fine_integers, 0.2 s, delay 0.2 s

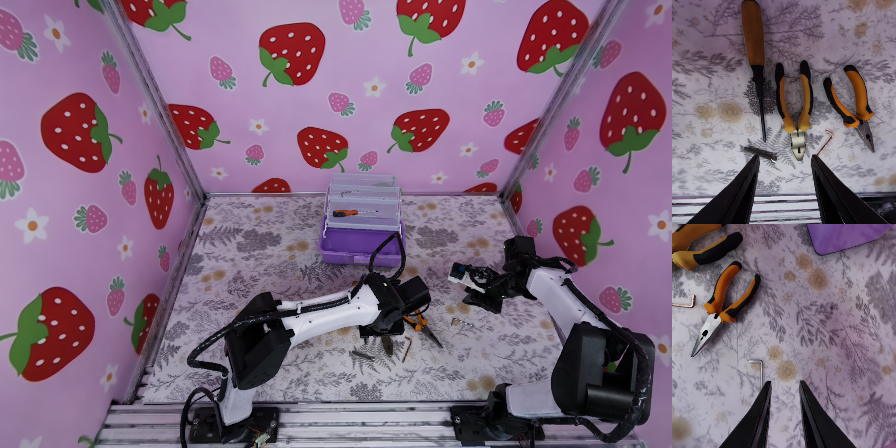R 282 -289 90, 26 35 -90, 91 -41 10, 29. L 200 -40 88, 21 -6 -98, 6 -100 7, 53. Camera -117 65 880, 64 0 -77, -1 -100 -1
28154,-28936,8976,-24389,-16098,-6263,2941,20000,-3971,8811,30587,1051,3297,5345

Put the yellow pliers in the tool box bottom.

24756,-29833,7722,-23826,-15516,-5964,2892,18609,-5551,7926,31185,2378,3907,5360
